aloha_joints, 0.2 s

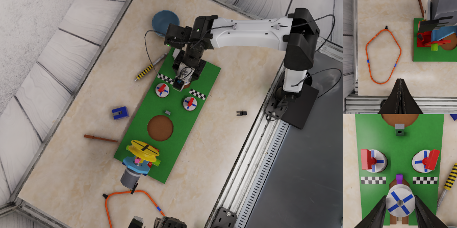R joints 11 117 92 -61 -19 -79, 384 -172 80, 0 34 -94, 100 1 1, 53. L joints -2 63 62 -66 0 -3, 242 301 195, 41 0 -91, 2 -100 1, 0. Camera 318 72 845, 6 -12 -99, -89 -46 0
[-0.033, 1.093, 1.085, -1.146, -0.007, -0.050, 0.00, 0.200, 2.037, 1.602, -1.071, -0.340, -1.380, 0.57]

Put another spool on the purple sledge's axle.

[-0.033, 1.093, 1.085, -1.146, -0.007, -0.050, 0.00, 0.200, 2.039, 1.599, -1.071, -0.338, -1.380, 0.13]
